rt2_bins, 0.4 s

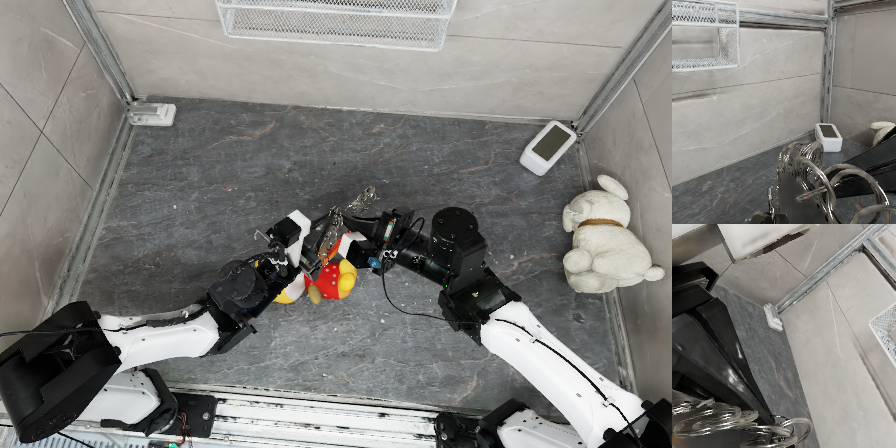R 292 -16 279, 46 87 -17, 66 -21 72, 1. L 300 22 255, 77 -62 14, -62 -78 -3, 2. Camera -47 -12 924, 46 2 -89, 8 -100 1

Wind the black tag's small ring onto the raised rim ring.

0 128 128 128 128 128 128 255 128 128 130 127 128 131 255
